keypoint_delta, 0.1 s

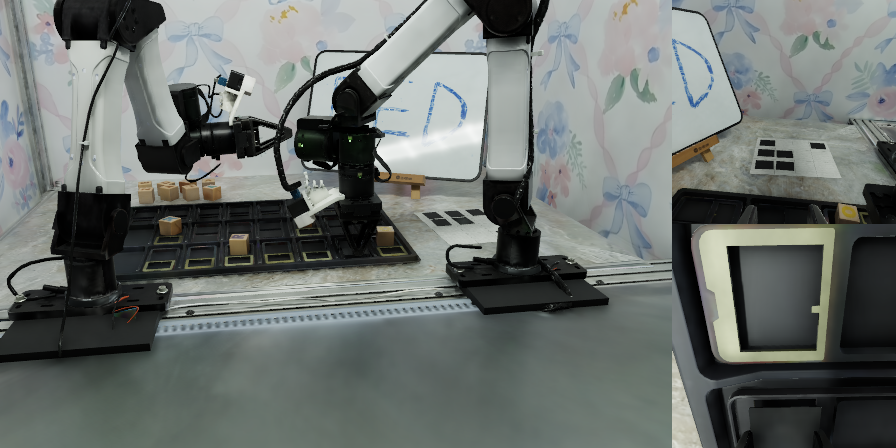R 33 349 910, 1 100 0, -14 0 99, 30. L -96 182 1042, 98 -6 20, 19 -8 -98, 27. Camera 373, 0 32 95, 100 0 0

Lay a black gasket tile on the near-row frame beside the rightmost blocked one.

R500500500502500487498500513 L500500500501500496499501504
